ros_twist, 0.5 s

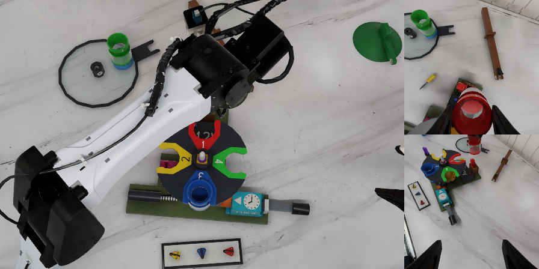R 206 -284 224, 45 64 -62, 84 -53 7, 72. L 391 -9 191, 56 9 -82, 30 -95 10, 44. Camera -10 16 853, 41 -1 -91, -1 -100 1

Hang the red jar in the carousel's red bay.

right_twist: {linear: {x: -0.001, y: 0.001, z: 0.000}, angular: {x: 0.01, y: 0.00, z: 0.00}}
right_gripper: {position: 0.073}
left_twist: {linear: {x: -0.023, y: 0.003, z: -0.046}, angular: {x: 0.03, y: 0.04, z: -0.01}}
left_gripper: {position: 0.000}
